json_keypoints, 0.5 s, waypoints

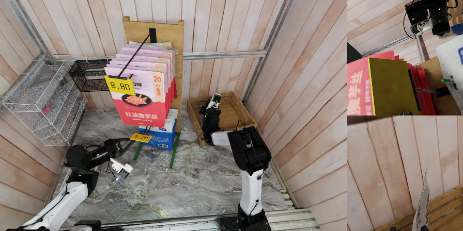R 560 -262 214, 95 -30 5, -29 -94 -20, 22. L 279 131 301, 39 -91 9, 44 10 -90, 2. Camera -94 -9 858, 66 -4 -75, -8 -100 -1
{"right": {"points": [445.5, -225.2, 207.3, 565.8, -242.0, 217.7, 553.6, -281.4, 209.4]}, "left": {"points": [231.3, 240.9, 289.7, 283.4, 132.2, 291.1, 273.8, 130.1, 310.9]}}

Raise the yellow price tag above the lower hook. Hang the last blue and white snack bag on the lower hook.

{"right": {"points": [445.5, -225.6, 208.5, 563.1, -250.7, 216.5, 556.6, -272.3, 211.7]}, "left": {"points": [211.4, 233.3, 289.7, 281.4, 135.2, 291.2, 272.2, 131.4, 310.8]}}
